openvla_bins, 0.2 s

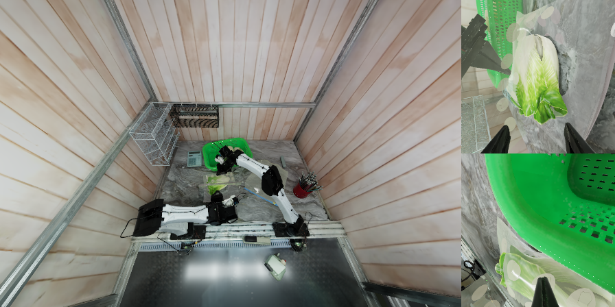R -91 146 911, -59 60 54, 71 7 70, 0. L -75 258 795, -6 -33 94, 16 93 33, 52. Camera 886, 0 -63 -77

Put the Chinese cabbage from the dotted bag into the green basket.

128 128 128 128 128 128 0 122 138 140 138 118 138 179
